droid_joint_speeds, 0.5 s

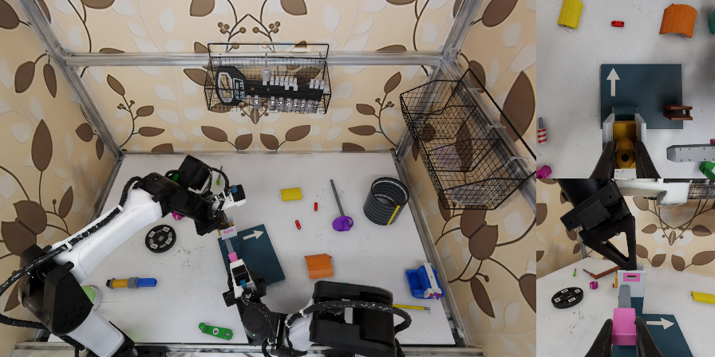R joints 79 102 27 77 57 -2, 202 25 171, 92 38 2, 38 -92 0, 20. L joints -31 95 84 -56 17 35, 305 61 193, 17 -45 -88, -94 -35 0, 16. Camera -112 -78 901, 63 3 -78, 2 -100 -2

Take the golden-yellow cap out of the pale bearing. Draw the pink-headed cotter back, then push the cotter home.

[0.00, 0.00, 0.01, -0.01, 0.01, 0.00, 1.00, 0.00, 0.00, 0.00, 0.00, 0.00, 0.00, 1.00]
